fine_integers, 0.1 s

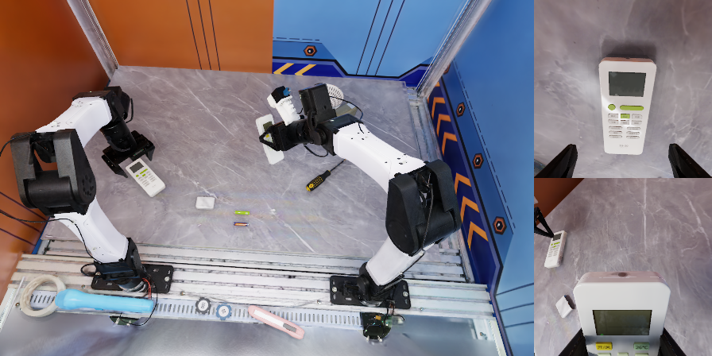R 362 -29 171, 35 69 -64, 70 -64 -32, 52. L 300 354 75, -3 -1 -100, 76 -65 -2, 78. Camera -162 -40 842, 50 2 -86, 6 -100 1
36194,-2925,17072,-22706,-8045,-8186,5224,30018,35443,7532,-28464,-13114,524,7811

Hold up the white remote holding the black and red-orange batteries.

36519,-2724,13621,-25131,-6465,-6426,1141,30292,35542,8008,-28647,-12902,304,7846
